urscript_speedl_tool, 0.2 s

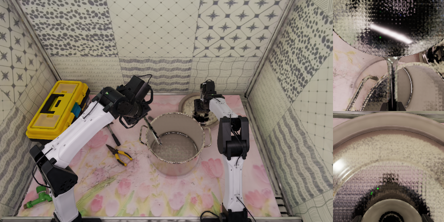R 209 824 711, -3 82 57, 100 -1 6, 60. L -99 605 484, 14 84 53, 81 -41 42, 10. Camera 884, 0 77 63, 100 -1 0

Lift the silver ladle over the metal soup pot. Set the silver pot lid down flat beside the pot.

speedl(in_tool([-0.002, -0.003, -0.002, 0.03, 0.00, 0.02]), a=5) # right
rq_move(203) # right
speedl(in_tool([-0.001, -0.001, 0.001, 0.00, 0.00, 0.00]), a=5) # left
rq_move(255) # left
